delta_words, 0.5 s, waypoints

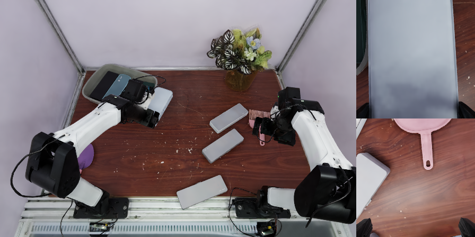R 348 705 353, 1 99 15, 95 4 -32, 94. L -136 714 452, 21 89 40, 91 -3 -42, 90. Camera 846, 0 85 53, 100 0 0

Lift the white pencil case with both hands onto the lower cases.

R right 54 up 2 away 37 tipaway 6 ccw 8 tipright 4 open 1 L left 34 up 2 away 64 cw 3 tipright 2 close 15
